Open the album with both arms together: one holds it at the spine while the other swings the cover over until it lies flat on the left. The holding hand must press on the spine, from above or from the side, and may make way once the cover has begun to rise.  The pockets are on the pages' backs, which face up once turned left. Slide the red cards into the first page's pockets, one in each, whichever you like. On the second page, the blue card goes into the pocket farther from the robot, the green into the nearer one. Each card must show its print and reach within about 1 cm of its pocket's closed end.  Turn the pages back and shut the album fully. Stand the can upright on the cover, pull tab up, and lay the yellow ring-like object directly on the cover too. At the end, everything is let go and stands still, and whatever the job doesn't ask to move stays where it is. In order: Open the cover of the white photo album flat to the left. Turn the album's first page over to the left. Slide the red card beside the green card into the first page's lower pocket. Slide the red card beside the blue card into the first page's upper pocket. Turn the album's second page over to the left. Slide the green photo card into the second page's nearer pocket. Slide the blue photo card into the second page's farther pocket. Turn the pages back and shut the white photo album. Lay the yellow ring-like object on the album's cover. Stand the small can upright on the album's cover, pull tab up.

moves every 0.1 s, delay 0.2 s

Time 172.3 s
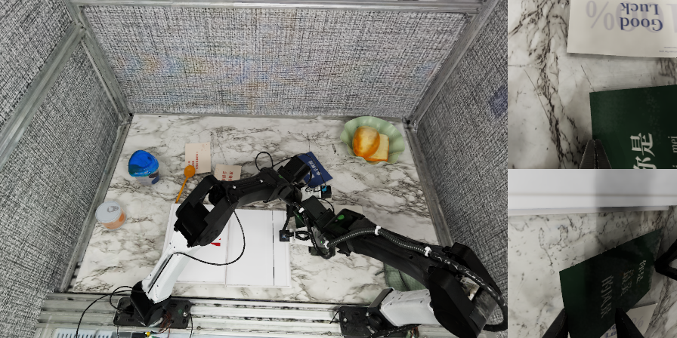C556 R547721339500594534502466594038 L547732367560580498498498400000

R493481514534499509500 L501504502
R493480513532500509500 L500504503
R494479511531500509500 L499504504
R494478511527501509500 L499504503
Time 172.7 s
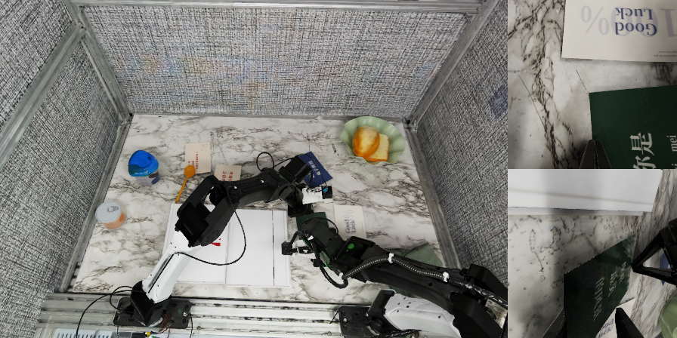C556 R547722338493579561497439579038 L548732366561579496497497400000

R495479512520502508500 L498504503
R495480513514503507500 L498504503
R495481512510503506500 L497504502
R496484510507502505500 L497503502
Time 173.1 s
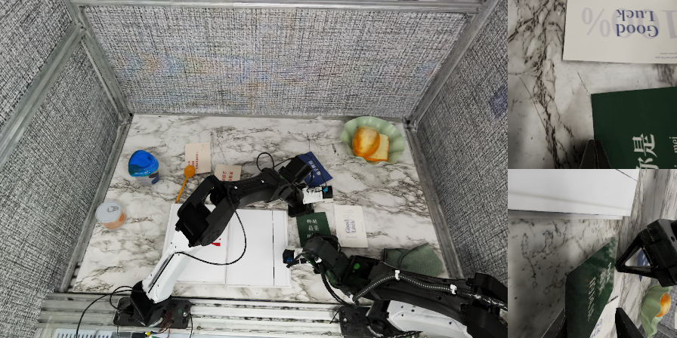C556 R546720338489568572497427568038 L549732367561579496497498400000

R497487508506502504500 L497503501
R498488507506502503500 L497503500
R498490506505502503500 L497503500
R499493504503501502500 L497502499
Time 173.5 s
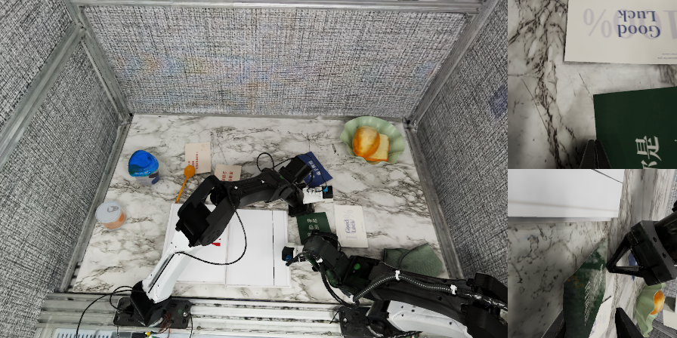C556 R545718339489565575500424565038 L549732367562579497497499400000

R499497502 L497502499
L497502499
L497502499
L497502499
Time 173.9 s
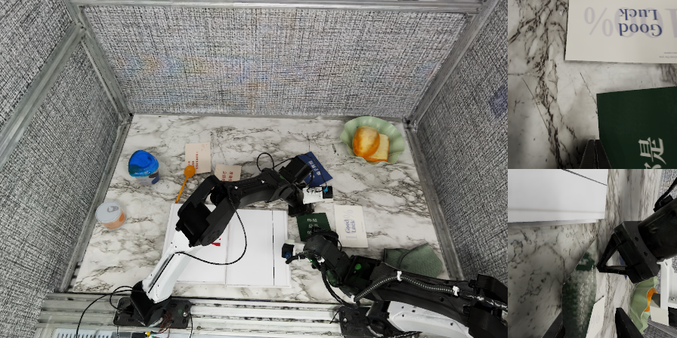C556 R545716341488562578502422562038 L549732367561579497497499400000

L497502499
L497502499
L497502499
R500501499499500500461 L497502499
R500501499499500500461 L497502499
R500501499499500500483 L497502499
R501502498 L497502499
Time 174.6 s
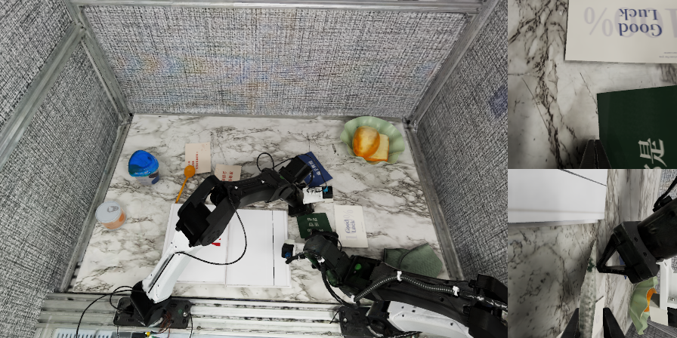C556 R545716341488561578503421562001 L549732367561579497497499400000

R500503498 L497502499
R500503497 L497502499
R502499497 L497490507499500502500
R504495498 L497477516499501503500
R505491498 L497465524499501503500
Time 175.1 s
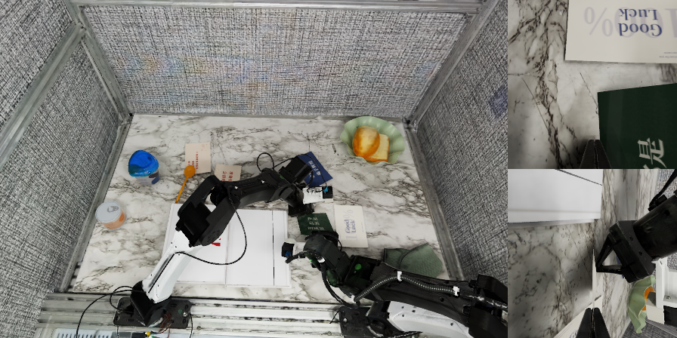C556 R545715341489560579503421561001 L549732367561579497496499400000

R507476499501500499500 L494448530501502502500
R509462500504500499500 L491430536502503500500
R501454505511496500500 L474426523503504499500
R495455508516492500500 L458433504502505500500
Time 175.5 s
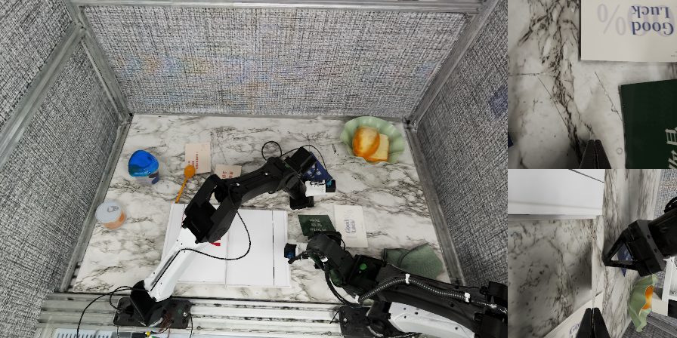C556 R547711340487562578502422562001 L549726375555584495495497400000

R490472507515486499500 L454453486499505502500
R485481505513481502500 L466451486501504498500
R479491503511477504500 L479446492505504493500
R473495500509474505500 L483446495507503491500
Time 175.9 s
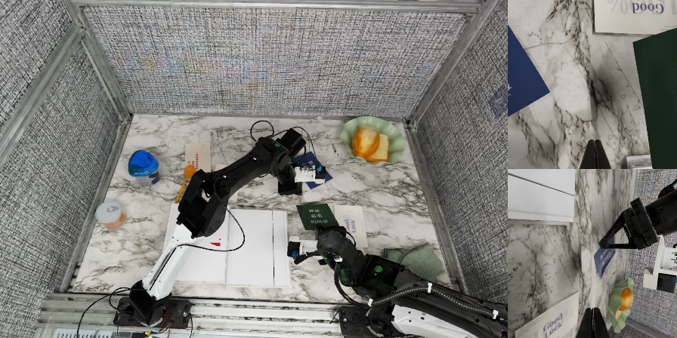C556 R545702341478553582497416554001 L535719376547588490493492401000

R467494498509472506500 L484447497507503491500
R465491497510471508500 L483448499507502491500
R465490497510470509500 L484448499507502491500
R465490496510470510500 L483450497507502491500
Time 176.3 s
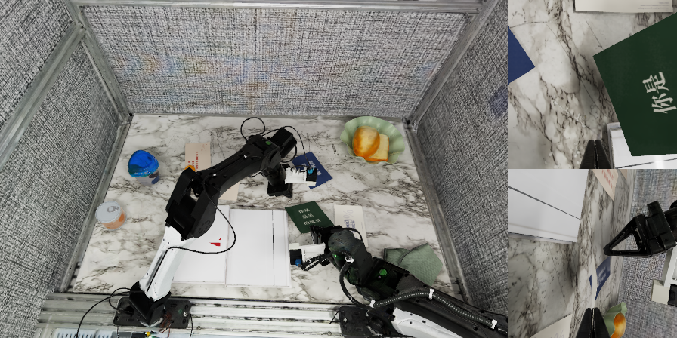C556 R541704341461550577488414550001 L528716372545589488490492401000

R465489494511469510500 L483450496507502491500
R465488491511469510500 L483451496507502491500
R467485490512469511500 L483452496507502491500
R469483489512469512500 L483453495507503491500
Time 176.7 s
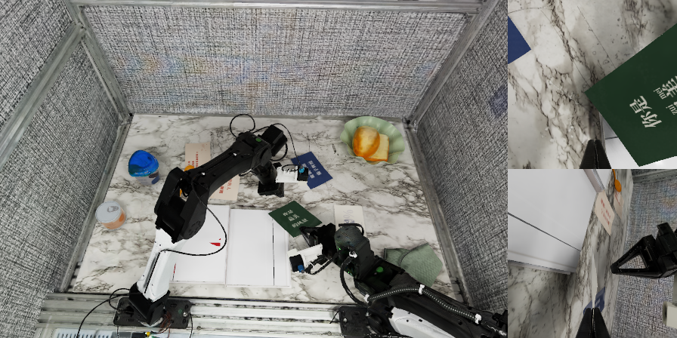C556 R533707340440546566481412544001 L521712370543589488489492401000

R472482488513469512500 L482455494507503491500
R473482485513468512500 L482456494507503491500
R474482481513468512500 L482457493507502491500
R475482479513469512500 L483458492507502492500
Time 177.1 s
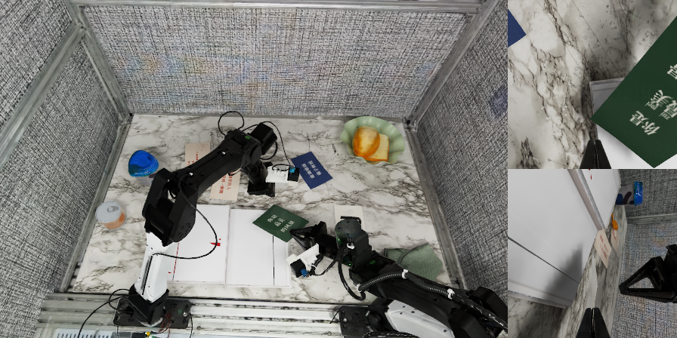C556 R525708338420539546476410536001 L512708368542590487487492401000

R477481477514469512500 L484462490506502492500
R480479476514470512500 L485467489506502492500
R482478476514470512500 L484471488506502492500
R484477477514471512500 L484472488507502492500
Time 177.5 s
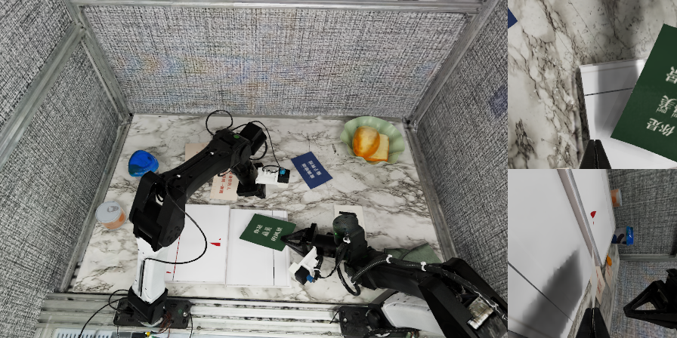C556 R520709333409533525474407527001 L506705365541590487485492401000

R486480477513471511500 L487474489508502492500
R488484477512471511500 L490477490508502491500
R482493481510477509500 L494482492509502491500
R477501484509483507500 L496487494509502492500
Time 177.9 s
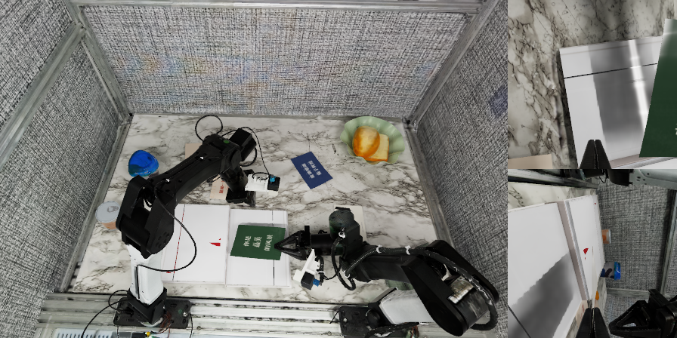C556 R514706326403523498477404513001 L498706358539591484483489402000

R479509489508490506500 L498489495510501492500
R484511494508494506500 L499489496510501492500
R491508501508497506500 L501494500511500491500
R494504503507499506500 L504497505511500491500
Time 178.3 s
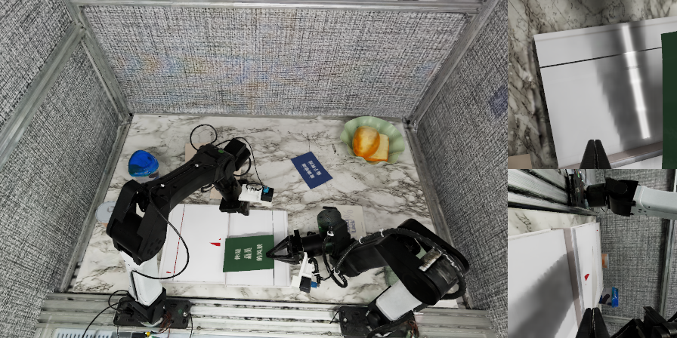C556 R509711322403521485477403509001 L494712352537591482481488403000

R495500502507499506500 L506499508511500490500
R496498501506499505500 L509490512511500490500
R497497500505500504500 L510488514511500490500
R497497500504500503500 L510486515510499490500
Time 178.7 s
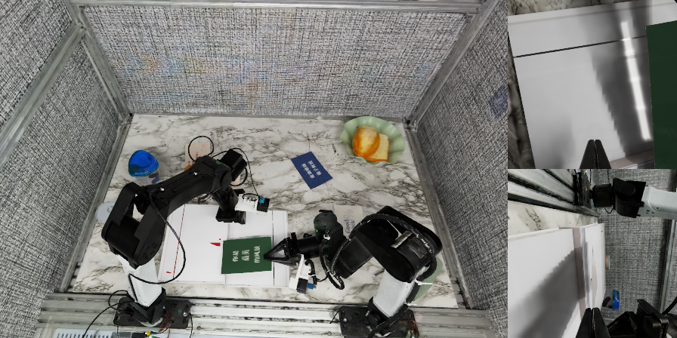C556 R508715323403519486480402505001 L492719349537591482481488403000

R498500499502500502500 L509489512509499491500
R498502499 L508490511508499492500
R498502499 L509490512508499492500
R498501499 L509490512507499492500
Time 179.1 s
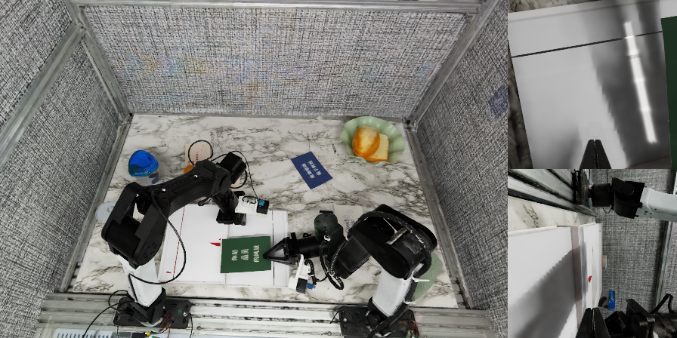C556 R507714323403518486481402503001 L492720350538591484480491402000

R499501499 L508491511507499492500
R499502499 L508492510506499493500
R499501499 L508490510506499493500
L508487511506499493500
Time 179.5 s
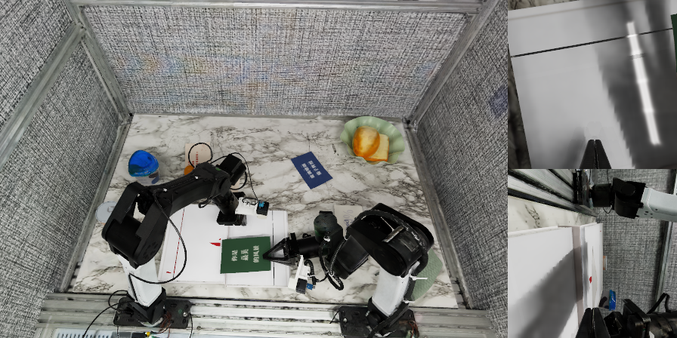C556 R507715323403518486482402503001 L493722350539591485480493402000

L508485510506499493500
L507485509505499493500
L507485509505499493500
L507485509505499493500
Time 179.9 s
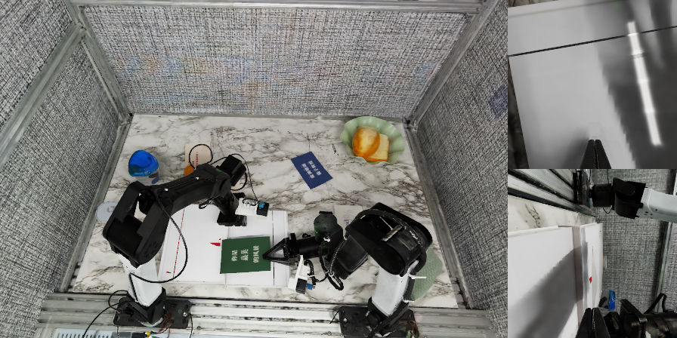C556 R507715323403517486482402503001 L493723351539591486480493402000

L506485508505499493500
L506486506504499494500
L505487503503500495500
L504491501501500497500
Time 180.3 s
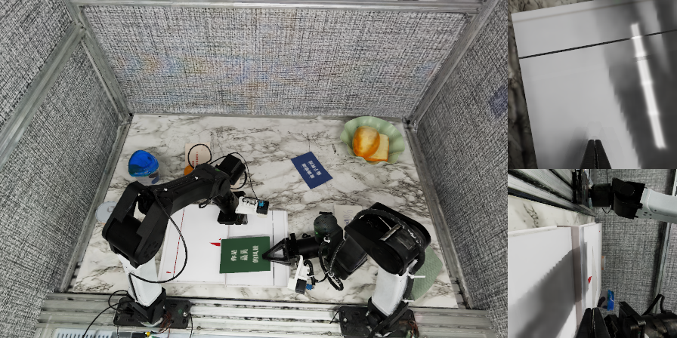C556 R507715323402517486483402502001 L493723352542590488481496402000

L502496500
hold
hold
hold
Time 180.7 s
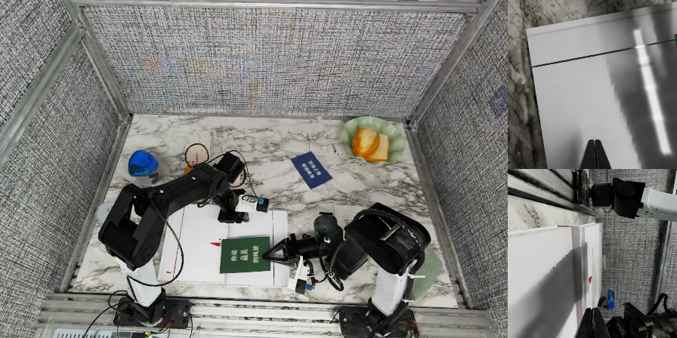C556 R507715323402517486482402502001 L495720353545589490480498402000

R502504497 L500506500500500500540
R505507495 L500513501500500500540
R505510495 L500518500500500500536
R502509498 L499522499499500501511
R501507500 L499526499499500501506
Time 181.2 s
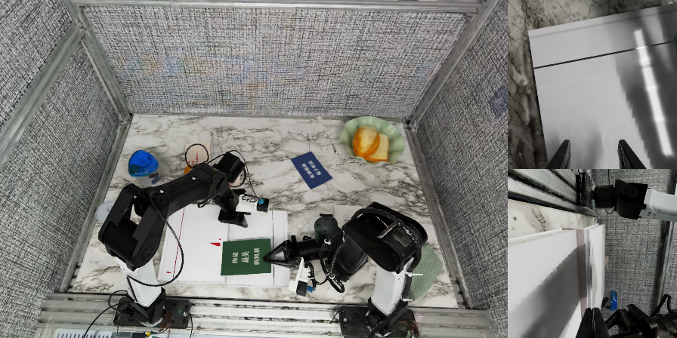C556 R508717321403517486482402503001 L495721353546588491480500402044

R501506500 L500528500
R501505500 L499523499
R501505500 L499517499
R501505500 L499511500
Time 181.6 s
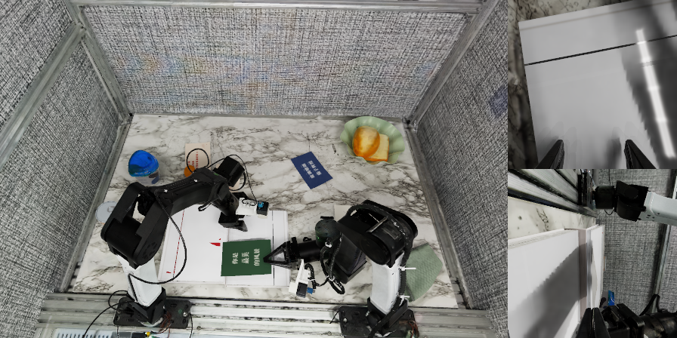C556 R508717321402516486484401501001 L495725353546588490480500402049

R501505500 L499510499
R497504500 L498510498
R494503500 L498511497
R490503500 L498510497
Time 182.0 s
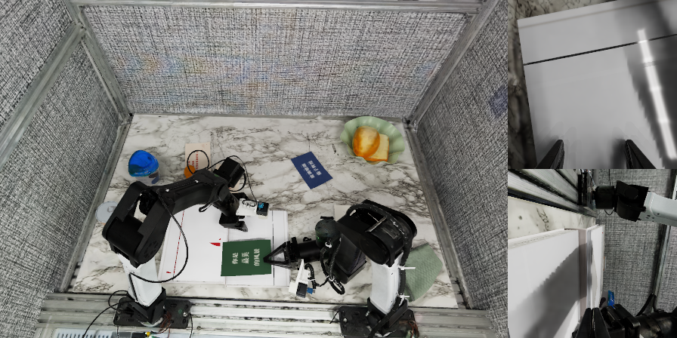C556 R508717321402516486484401500001 L495726353546588491480501402049

R489502500 L498509497
R491502501 L497509497498500503500
R492502502 L496508497498500503500
R491502503 L496508497499500504500
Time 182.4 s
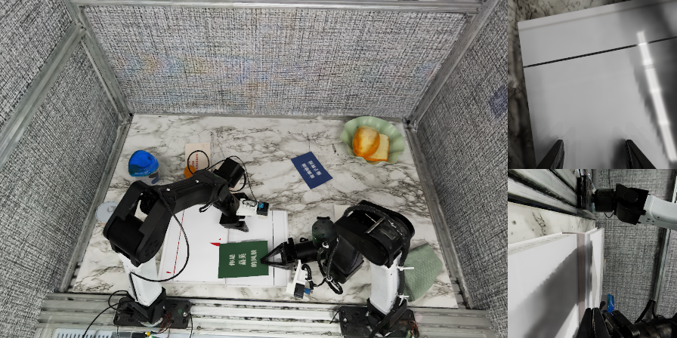C556 R505717320403516484484401500001 L496727353548587491480500402049

R491502503 L495508498499500504500
R491502503 L495508498499499504500
R492501503 L494508499499499504500
R493502503 L495508498499499504500
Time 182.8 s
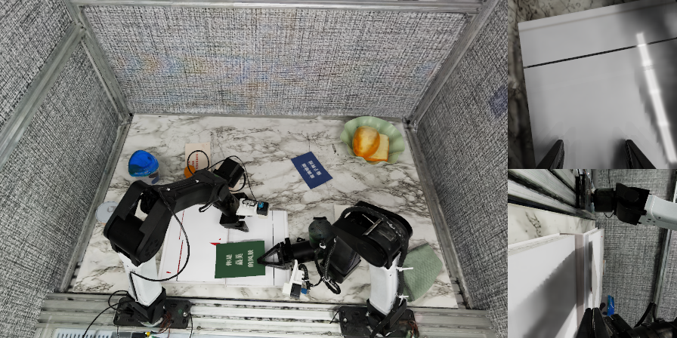C556 R503717320403516484484401500001 L496727353548587490480500402049

R495502503 L494508498499499504500
R497503503 L495508498499500504500
R497503503 L494508499499500504500
R497503503 L495508498499500504500
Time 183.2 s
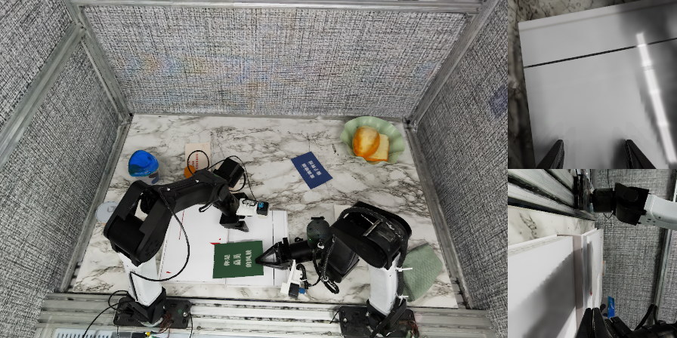C556 R502717320403516484484401501001 L496727353548587490481500402049

R497503503 L495508498499500504500
R497503503 L495508498500500504500
R498503503 L495508498500500504500
R499503503 L494508499500500504500
R500502503 L494508499500500505500
